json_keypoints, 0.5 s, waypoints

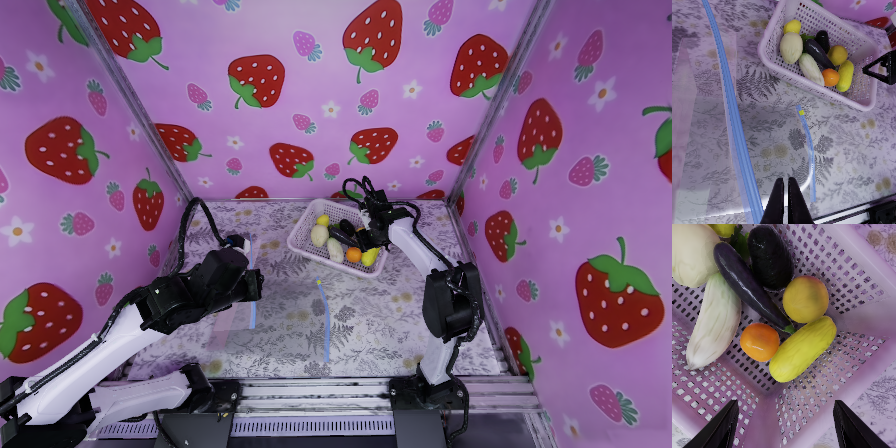R 418 -178 154, 39 11 -91, 35 -94 4, 69. L 218 129 280, 61 -30 -73, -9 -94 31, 4. Camera -110 -59 900, 63 -1 -78, -1 -100 0
{"right": {"points": [371.4, -191.2, 263.7, 402.4, -136.6, 152.2, 433.8, -220.2, 155.7]}, "left": {"points": [144.7, 165.5, 367.4, 216.8, 117.8, 283.4, 219.1, 140.4, 275.8]}}

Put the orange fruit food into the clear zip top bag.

{"right": {"points": [367.5, -188.9, 248.9, 390.9, -127.7, 138.7, 441.7, -202.1, 145.2]}, "left": {"points": [153.9, 225.2, 392.3, 222.8, 172.7, 308.6, 225.8, 191.2, 301.9]}}
